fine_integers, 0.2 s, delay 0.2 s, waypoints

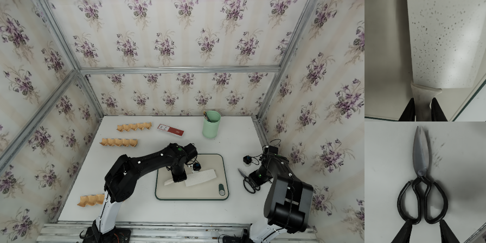R 277 -389 48, 8 3 -100, 51 -86 1, 35. L 276 7 52, -1 1 -100, -95 -32 1, 19. Camera -108 -53 916, 67 6 -74, 6 -100 -2
27740,-38931,4833,-30147,-8251,-1290,3492,27602,740,5164,-25474,18318,226,1911

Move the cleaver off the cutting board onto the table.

27478,-38558,4437,-30076,-8319,-1381,3380,16432,-3219,5284,-23189,21329,-447,0
